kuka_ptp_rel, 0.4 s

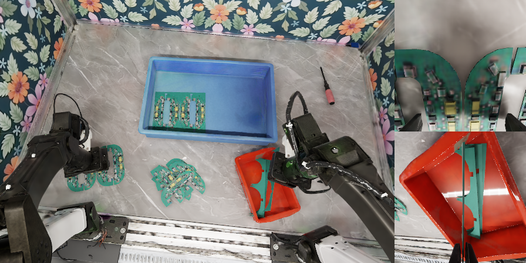R joints 26 68 54 -68 -12 37, 171 -185 127, 3 23 -97, -17 -96 -23, 2. L joints 15 71 30 -45 3 -3, 174 343 15, 7 -3 -100, 28 -96 5, 80. Camera -10 16 824, 38 2 -92, 10 -99 2

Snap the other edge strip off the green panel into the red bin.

R: GRIP(0.0)
L: PTP_REL {A1 0.33, A2 -1.20, A3 1.90, A4 -3.10, A5 -0.14, A6 0.05}
L: GRIP(80.1)
